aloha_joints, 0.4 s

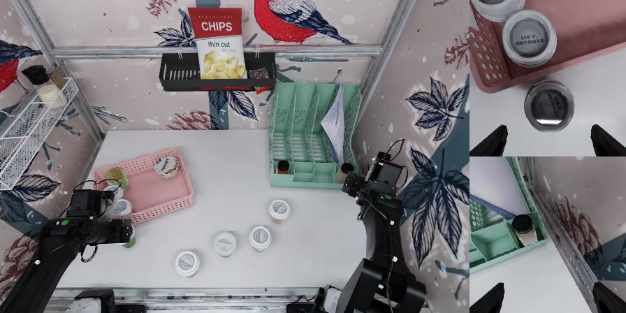R joints -27 72 53 -22 1 0, 331 -471 187, 66 -34 -67, -45 -89 0, 85. L joints 3 55 41 -52 1 0, 215 311 115, 39 1 -92, 4 -100 0, 84. Camera -124 -59 875, 64 0 -76, 0 -100 -1
[0.053, 0.956, 0.707, -0.909, 0.017, 0.007, 0.98, -0.469, 1.255, 0.923, -0.384, 0.017, -0.002, 0.99]

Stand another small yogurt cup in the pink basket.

[0.046, 1.034, 0.582, -0.689, 0.010, 0.009, 1.00, -0.469, 1.255, 0.923, -0.384, 0.017, -0.002, 1.00]
